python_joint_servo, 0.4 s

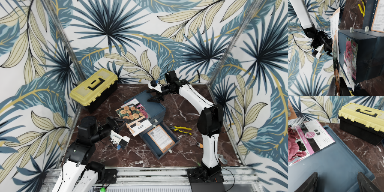R joints 22 122 113 -47 -55 -55, 417 17 236, -3 89 -45, 100 6 4, 69. L joints -16 33 41 -27 36 102, 200 146 302, 59 -76 -26, -16 21 -96, 3. Camera -114 62 894, 63 -2 -78, -1 -100 1
right.servo_j([0.380, 2.136, 1.968, -0.819, -0.961, -0.952])
right.gripper.move(0.069)
left.servo_j([-0.277, 0.572, 0.721, -0.467, 0.622, 1.775])
left.gripper.move(0.003)

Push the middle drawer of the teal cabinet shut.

right.servo_j([0.380, 2.147, 1.969, -0.848, -0.936, -0.943])
left.servo_j([-0.726, 0.558, 0.695, -0.387, 0.141, 1.584])
left.gripper.move(0.000)
